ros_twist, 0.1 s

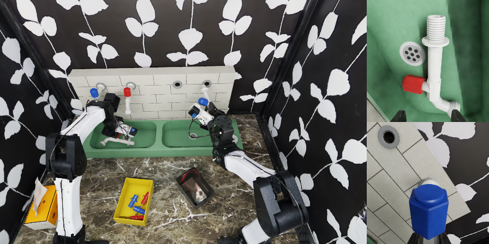R 463 -190 308, 99 11 2, 4 -58 81, 21. L 490 249 107, 26 6 -96, -94 25 -24, 44. Camera -143 -71 889, 67 -1 -74, -1 -100 0

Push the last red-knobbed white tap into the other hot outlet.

right_twist: {linear: {x: 0.048, y: -0.004, z: 0.006}, angular: {x: 0.02, y: 0.05, z: -0.09}}
right_gripper: {position: 0.000}
left_twist: {linear: {x: 0.000, y: 0.000, z: 0.000}, angular: {x: 0.00, y: 0.00, z: 0.00}}
left_gripper: {position: 0.044}
